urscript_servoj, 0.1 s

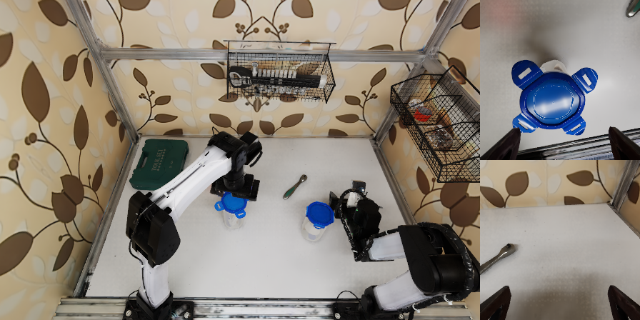R joints 3 89 14 54 7 3, 363 -305 93, 94 -7 -34, -8 -100 -1, 95. L joints -38 108 107 -84 -1 -27, 296 82 195, 8 -5 -99, -20 -98 4, 90. Camera -134 67 885, 64 1 -77, 1 -100 0
servoj([0.0451, 1.5459, 0.2483, 0.9407, 0.1264, 0.0496]) # right
rq_move(0) # right
servoj([-0.6601, 1.8836, 1.8593, -1.4646, -0.0141, -0.4656]) # left
rq_move(12) # left

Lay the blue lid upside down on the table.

servoj([-0.6421, 1.7751, 1.6545, -1.2810, -0.0745, -0.2898]) # left
rq_move(1) # left
